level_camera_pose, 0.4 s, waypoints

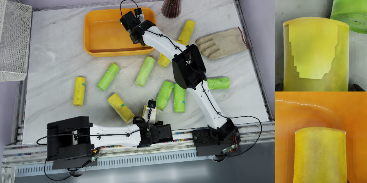R 27 882 578, 19 80 57, 96 -26 5, 43. L 36 890 136, 10 89 44, 98 -1 -21, 77. Camera 909, -1 95 30, 100 1 0
R507720394519580557596474505043 L509722284510589544598499479077

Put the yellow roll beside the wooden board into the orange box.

R508719395517580558597475506000 L508722284510590542598499479078
